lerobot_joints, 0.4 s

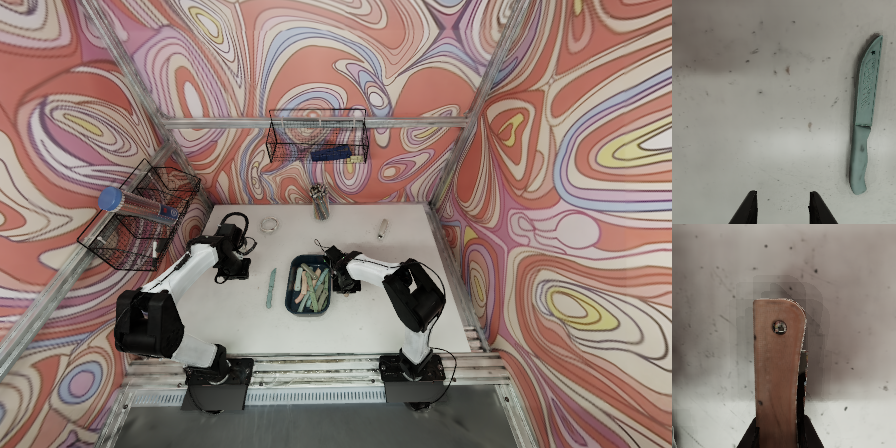R joints 39 104 62 -42 5 38, 266 -104 28, 13 1 -99, 0 -100 -1, 22. L joints -5 88 64 -59 0 -5, 288 274 109, 12 0 -99, -1 -100 0, 29. Camera -120 -68 896, 64 0 -77, -1 -100 -1
{"right_j1.pos": 39.3, "right_j2.pos": 104.4, "right_j3.pos": 62.5, "right_j4.pos": -42.2, "right_j5.pos": 4.5, "right_j6.pos": 38.2, "right_grip.pos": 23, "left_j1.pos": -5.4, "left_j2.pos": 87.8, "left_j3.pos": 64.3, "left_j4.pos": -59.1, "left_j5.pos": -0.4, "left_j6.pos": -5.2, "left_grip.pos": 31}

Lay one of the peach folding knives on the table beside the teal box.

{"right_j1.pos": 39.0, "right_j2.pos": 106.1, "right_j3.pos": 61.7, "right_j4.pos": -40.2, "right_j5.pos": 4.7, "right_j6.pos": 37.2, "right_grip.pos": 0, "left_j1.pos": -5.4, "left_j2.pos": 87.8, "left_j3.pos": 64.3, "left_j4.pos": -59.1, "left_j5.pos": -0.4, "left_j6.pos": -5.2, "left_grip.pos": 30}
